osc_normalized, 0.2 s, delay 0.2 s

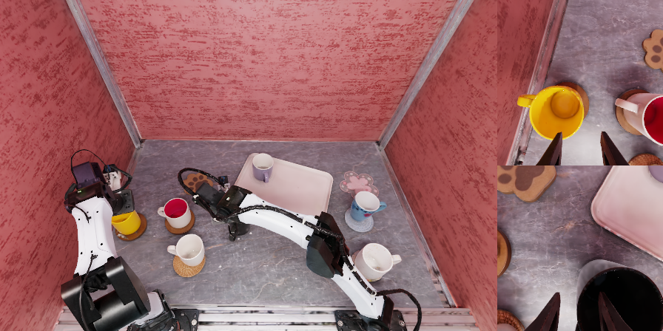R 313 128 101, 47 5 -88, 17 -98 3, 39. L 298 452 175, 47 12 -87, 25 -97 1, 39. Camera -119 62 883, 63 0 -77, 0 -100 1

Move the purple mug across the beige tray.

[0.234, -0.133, 0.022, 0.040, -0.007, 0.149, 0.16, 0.000, 0.000, 0.000, 0.000, 0.000, 0.000, 0.17]
